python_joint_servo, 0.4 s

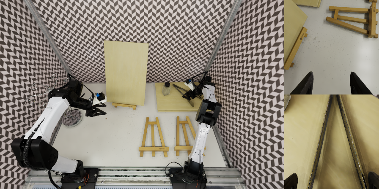R joints -21 150 135 -54 -34 -54, 573 -419 48, 46 41 -78, 64 -77 -3, 92. L joints -3 85 83 -72 47 71, 291 168 254, 13 -74 -66, -99 -17 0, 45. Camera -110 -59 881, 63 1 -78, 0 -100 -1
right.servo_j([-0.362, 2.624, 2.361, -0.944, -0.589, -0.934])
right.gripper.move(0.092)
left.servo_j([-0.059, 1.491, 1.448, -1.264, 0.817, 1.243])
left.gripper.move(0.045)

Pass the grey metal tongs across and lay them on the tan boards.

right.servo_j([-0.384, 2.353, 2.133, -0.964, -0.604, -0.964])
right.gripper.move(0.093)
